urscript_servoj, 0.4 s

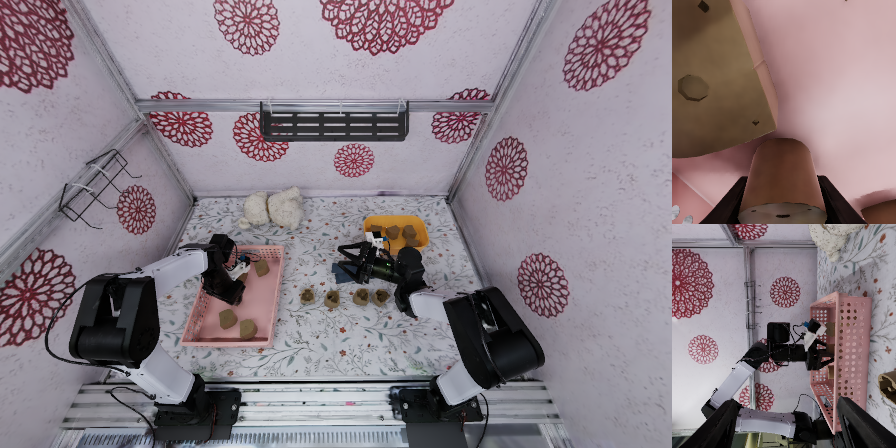R joints 16 95 33 61 -53 91, 329 -64 195, 34 94 -1, -1 -1 -100, 71. L joints -3 101 61 -52 0 20, 286 291 27, -3 0 -100, -39 -92 1, 45. Camera -52 -41 799, 64 -1 -77, -1 -100 0
servoj([0.2841, 1.6573, 0.5766, 1.0725, -0.9305, 1.5895]) # right
rq_move(47) # right
servoj([-0.0487, 1.7691, 1.0595, -0.9081, 0.0024, 0.3452]) # left
rq_move(125) # left

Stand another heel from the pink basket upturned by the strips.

rq_move(46) # right
servoj([-0.0352, 1.5446, 1.0916, -0.9870, 0.0716, 0.3724]) # left
rq_move(167) # left
